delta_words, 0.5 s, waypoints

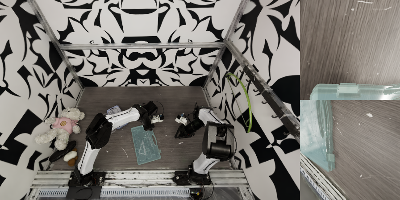R 177 791 334, -63 75 -20, 71 67 22, 32. L 4 843 427, 28 96 6, 28 -2 -96, 33. Camera 889, 0 78 62, 100 0 0

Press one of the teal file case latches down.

R right 0 tipaway 0 open 1 L left 10 up 69 away 17 tipaway 2 ccw 2 tipright 2 close 7
